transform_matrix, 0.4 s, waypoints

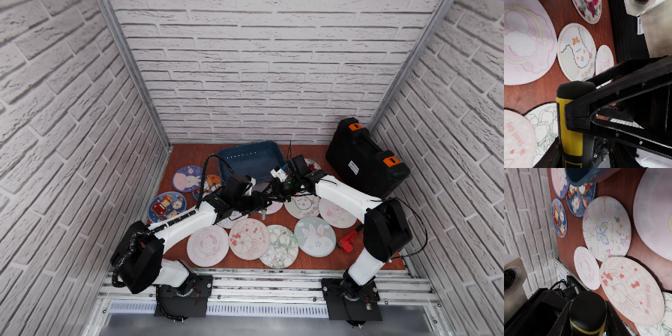R 302 9 170, 0 79 -61, 1 -61 -79, 30. L 263 8 171, 29 -77 -58, -2 -61 80, 40. Camera -127 59 886, 63 1 -78, 2 -100 1
right matrix: 1.000 0.014 0.001 0.302 0.008 -0.613 0.790 0.009 0.011 -0.790 -0.613 0.170; gripper: 0.030
left matrix: 0.957 -0.020 0.288 0.263 0.218 -0.605 -0.766 0.008 0.190 0.796 -0.575 0.171; gripper: 0.040

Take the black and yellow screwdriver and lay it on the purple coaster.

right matrix: 1.000 0.011 -0.004 0.302 0.010 -0.621 0.784 0.007 0.006 -0.784 -0.621 0.167; gripper: 0.000
left matrix: 0.960 0.000 0.279 0.261 0.221 -0.611 -0.760 0.010 0.171 0.792 -0.587 0.161; gripper: 0.000
